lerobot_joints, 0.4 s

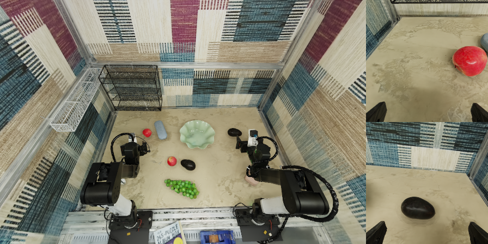R joints -3 81 17 54 -1 -5, 380 -319 133, 98 -3 -20, -1 -100 9, 92. L joints -1 90 23 41 -13 0, 384 342 72, 87 23 -43, 21 -97 -10, 93. Camera -113 59 882, 63 -1 -77, -2 -100 0
{"right_j1.pos": -2.6, "right_j2.pos": 81.2, "right_j3.pos": 17.3, "right_j4.pos": 53.5, "right_j5.pos": -1.2, "right_j6.pos": -5.2, "right_grip.pos": 100, "left_j1.pos": -0.6, "left_j2.pos": 89.6, "left_j3.pos": 22.8, "left_j4.pos": 41.4, "left_j5.pos": -13.4, "left_j6.pos": 0.1, "left_grip.pos": 100}

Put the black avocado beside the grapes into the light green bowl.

{"right_j1.pos": -6.5, "right_j2.pos": 81.7, "right_j3.pos": 33.6, "right_j4.pos": 18.4, "right_j5.pos": -12.0, "right_j6.pos": -23.7, "right_grip.pos": 95, "left_j1.pos": -0.6, "left_j2.pos": 89.6, "left_j3.pos": 22.8, "left_j4.pos": 41.4, "left_j5.pos": -13.4, "left_j6.pos": 0.1, "left_grip.pos": 100}
